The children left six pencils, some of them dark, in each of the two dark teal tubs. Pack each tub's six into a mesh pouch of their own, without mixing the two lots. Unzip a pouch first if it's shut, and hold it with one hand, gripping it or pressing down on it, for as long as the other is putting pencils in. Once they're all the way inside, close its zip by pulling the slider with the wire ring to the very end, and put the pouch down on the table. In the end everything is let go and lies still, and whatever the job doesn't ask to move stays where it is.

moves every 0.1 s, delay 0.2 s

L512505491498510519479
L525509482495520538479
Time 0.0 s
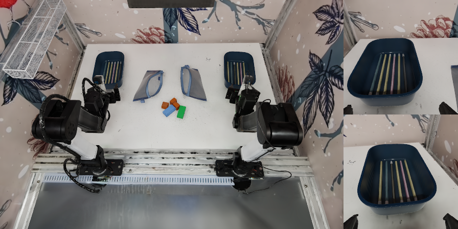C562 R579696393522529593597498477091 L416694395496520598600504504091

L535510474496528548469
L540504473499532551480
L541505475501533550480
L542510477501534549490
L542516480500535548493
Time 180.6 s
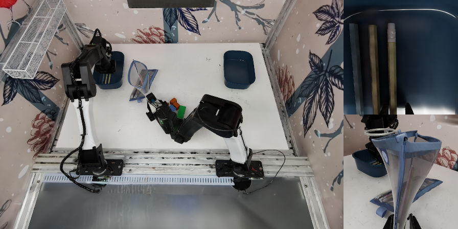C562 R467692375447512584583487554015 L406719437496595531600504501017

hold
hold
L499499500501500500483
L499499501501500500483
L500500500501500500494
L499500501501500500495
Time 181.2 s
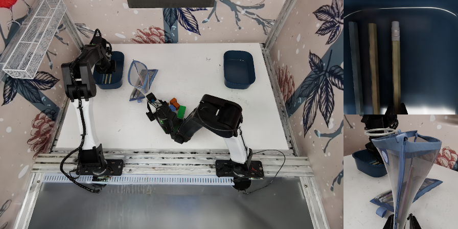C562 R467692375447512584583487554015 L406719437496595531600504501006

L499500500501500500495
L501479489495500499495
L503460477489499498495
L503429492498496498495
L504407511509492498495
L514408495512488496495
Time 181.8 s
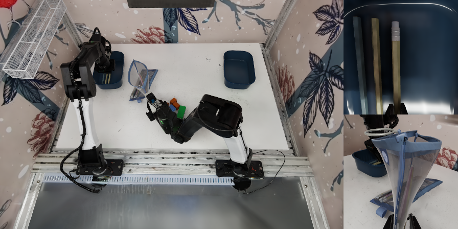C562 R467692375447512584583487554015 L406714435496596527600504501006

L525412473511485494495
L533420453509483493495
L539417454511482493495
L541419460514482493495
L540425462514480493495
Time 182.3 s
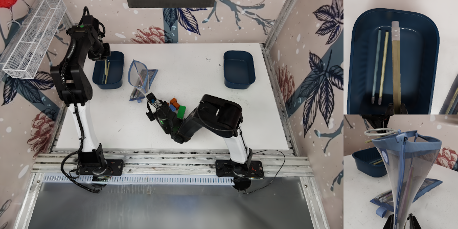C562 R467692375447512584583487554015 L412683430496592539599498515006

L550445461510483492495
L560459461507486492495
L567485463501491492495
L567504465497494493495
L553514471495496496495
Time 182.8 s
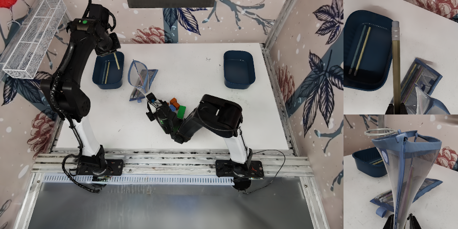C562 R467692375447512584583487554015 L434659416499585553595485527006

L541514476495498498495
L521503485499497499495
L506499492500496500495
L497497495501496501495
L496495497501497501495
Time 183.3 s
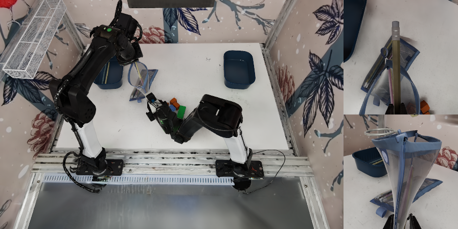C562 R467692375447512584583487554015 L455663407504588547595482526006

L497495496
L497495496
L497495496
L498495496
L498496497
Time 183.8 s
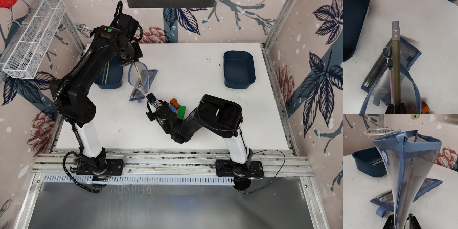C562 R467692375447512584583487554015 L454664406502588547594482529006

L499497498
hold
hold
hold
hold
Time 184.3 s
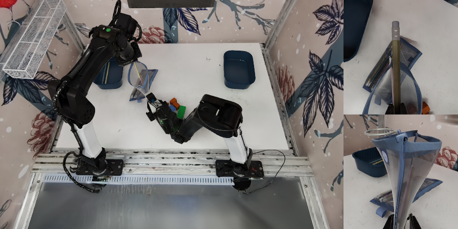C562 R467692375447512584583487554015 L453662406502588548594482530006

L503504514505499498495
L505508527509497497495
L508518515511497499495
L510524499512497501495
L513525482510497502495
L519514479511498501495
L520504486509499498495
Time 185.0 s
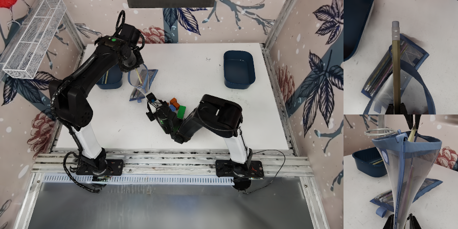C562 R467692375447512584583487554015 L453673404498587549594485531006

L517506487504500497495
L511510493498500496495
L507514496493500495495
L506516499489500494495
L506521500486501493495
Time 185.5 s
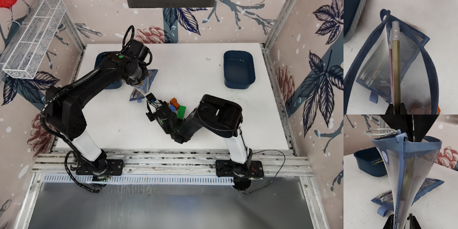C562 R466693374447512584583487555015 L459678395499585552594483530006

L505524502484501493495
L504525502483501493495
L503523505485501494495
L502521508487501495495
L503515507491501496495
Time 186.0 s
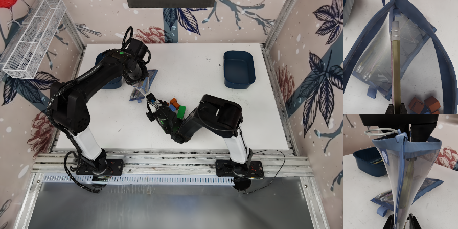C562 R466693375447512584583487554015 L459683395503591541592482534006

L503511504493501497495
L502508502495501498495
L503507502496501499495
L502507502496502499495
L502507502496501499495
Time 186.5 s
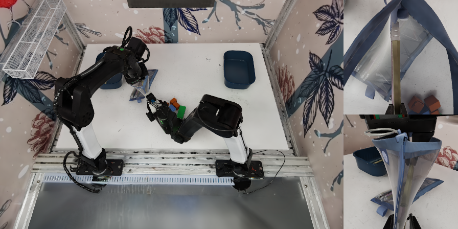C562 R466693375447513584583487554015 L459686397506594534591481536006

L502507502497501499495
L502504501
hold
hold
L501499502
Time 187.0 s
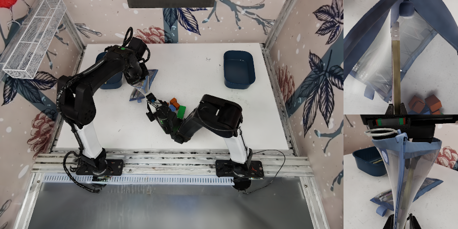C562 R467693375447513584583487554015 L459688397507595531592482536006

hold
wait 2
L498500500501500500514
L495500499501500500506
L495500499501500500508
L497500498
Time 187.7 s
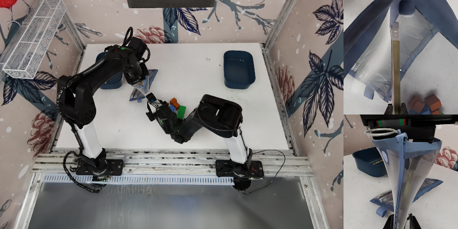C562 R467692375447512584583487554015 L459688397507595531592482535012

L499500498
L500500497
L500500497
L500500497
L492482492501502503500
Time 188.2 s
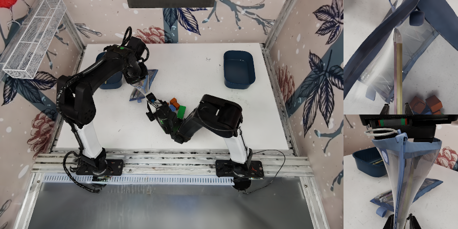C562 R467692375447512584583487554015 L458688398507595531592482536015

L486463488502504506500
L484441496508506506500
L484424506515508505500
L466433519517507506500
L446451525515505508500
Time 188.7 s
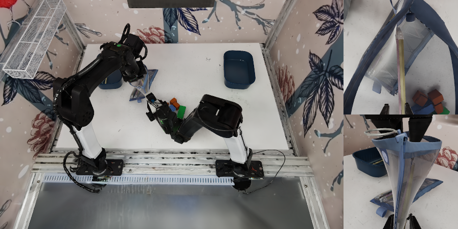C562 R467692375447512584583487554015 L456680396506594533594483531015

L430473531511504511500
L426484536510504513500
L434496541509508513500
L440508547508511513500
L448529550503513513500
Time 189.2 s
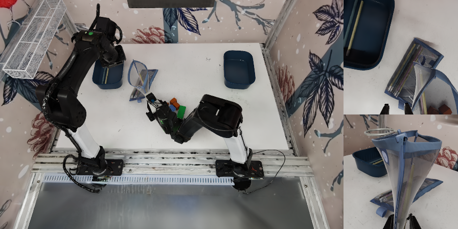C562 R467692375447512584583487554015 L433666407500588547596486526015

L453542550499515513500
L460548550497516512500
L464548549497516512500
L467543550500514510500
L469540550501511509500
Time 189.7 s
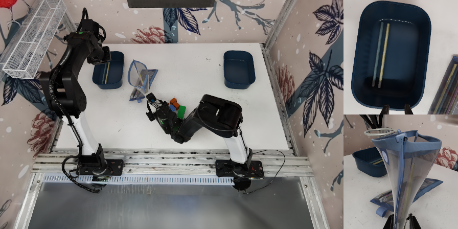C562 R467692375447512584583487554015 L411682423492589544599501514015

L478534537501508506500
L486530524501505503500
L494517512501503502500
L498506509502502501500
L499504507
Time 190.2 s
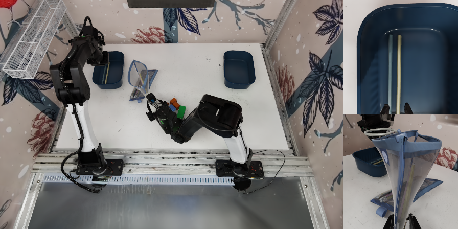C562 R467692375447512584583487554015 L402698435490591541599510503015

L499505506
L499505505
L499505505
L499505505
L499503504
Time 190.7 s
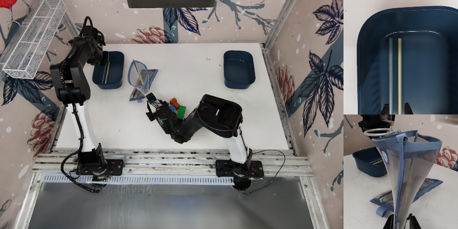C562 R467692375447512584583487554015 L402699436490590542599510502015

L499501503
L500497503
L500495503
L500496502
L500498500
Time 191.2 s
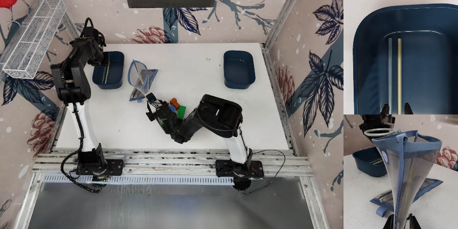C562 R467692375447512584583487554015 L402701436490590542599510502015

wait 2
L500514498497500500500
L500529498495500499500
L500541498492500499500
L500548496491500499500
L500542496492500499500
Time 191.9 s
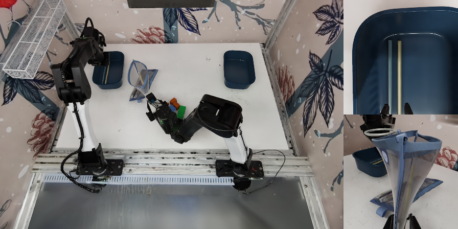C562 R467692375447512584583487554015 L402703437490591541599510502016

L500530498494500499500
L499520499496500500500
L499515500497500500500
L500510499
L500506499
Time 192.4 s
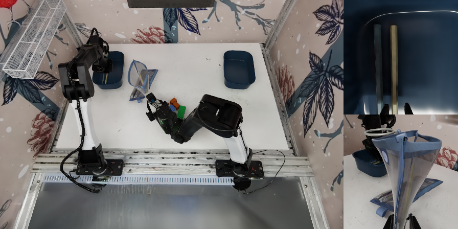C562 R467692375447512584583487554015 L402717436491594533600509501016

L500504499
L500503499
L500503498
L500504498
L500504498
L500503498
L500502498
hold
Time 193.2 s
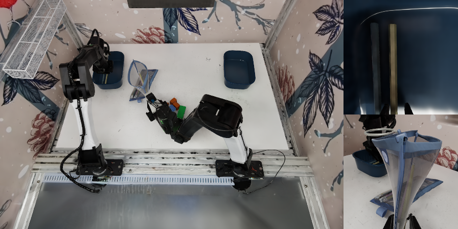C562 R467692375447512584583487554015 L402719436491594532600509501016

hold
hold
L500500499499500500485
L500500499499500500485
L500500499499500500494
L500501498499500500494
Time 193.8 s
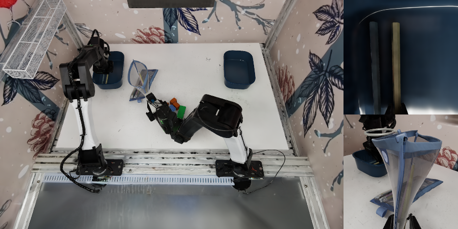C562 R467692375447512584583487554015 L402719436491594532600509501007

L500502498499500500494
L502482487494500499494
L503463475488499498494
L504434491497496498494
L504416508507493497494
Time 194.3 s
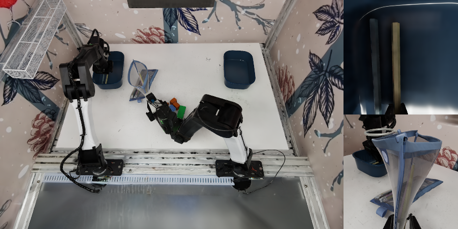C562 R467692375447512584583487554015 L402717435491595529600509501007

L517418494510488495494
L531425474509486493494
L541432455506484490494
L548425455509483490494
L551423461512482490494
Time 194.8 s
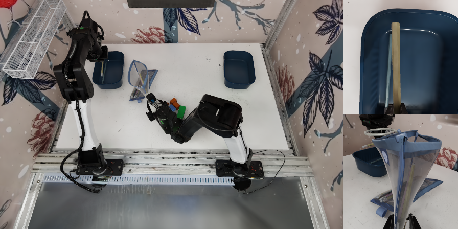C562 R467692375447512584583487554015 L405692433491594533599505511007

L551430462512481489494
L559448463509484488494
L565462464506486489494
L568482468502490490494
L568494471499493491494
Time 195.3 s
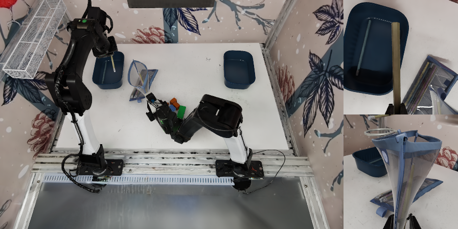C562 R467692375447512584583487554015 L427666419497590544596490526007

L554501476498495493494
L542501480499497495494
L522498487500496498494
L506497492501496499494
L497495496502496500494
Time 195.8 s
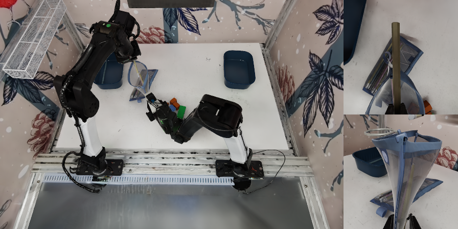C562 R467692375447512584583487554015 L454666409506591541595482526007

L496494497502496500494
L496494497502497500494
L496494497502497500494
L497494497
L498493498
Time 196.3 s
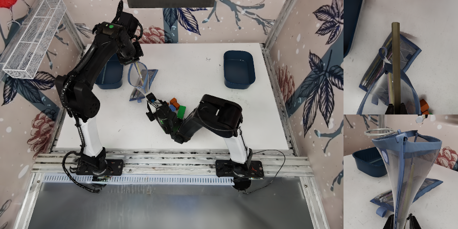C562 R467692375447512584583487554015 L455666408505591541594482529007

L499492499
L500494500
L501498501
L501501502
L501502502
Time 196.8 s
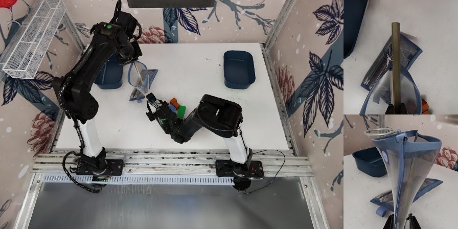C562 R467692375447512584583487554015 L454664407504591542594481530007

L501501501
L501502501
L501502501
hold
hold
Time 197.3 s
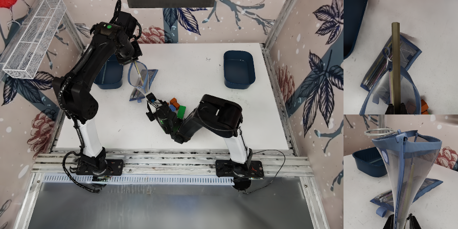C562 R467692375447512584583487554015 L454664408504590543593481530007

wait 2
L503508502509498501494
L505515504518495502494
L508521490518495503494
L514511485518496502494
L516502485514498500494
L515503483508498499494
L510506487501499497494
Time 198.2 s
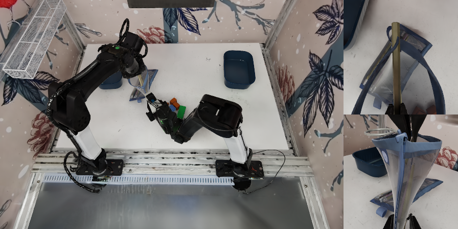C562 R467692375447512584583487554015 L456677400499587550594484529007

L507511489495499496494
L503512494491499495494
L502515496487500494494
L500520498484500494494
L499522500483501494494
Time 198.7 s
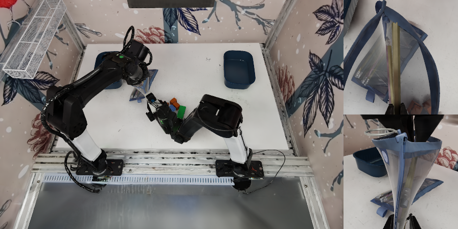C562 R466693375447512584583487554015 L460680395502587550594481529007

L499522501484500494494
L498519503486500495494
L500513502490500497494
L501508499493501498494
L502504496494502499494
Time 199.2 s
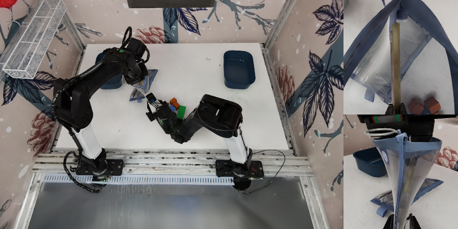C562 R466692375447512584583487554015 L458686398506593537592480535007

L501502497495502499494
L501502498496501499494
L500504498496501499494
L499504498496501500494
L499503498
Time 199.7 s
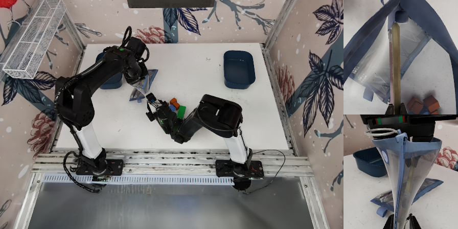C562 R466692375447512584583487554015 L459687398508594534592480535007

hold
hold
hold
hold
hold
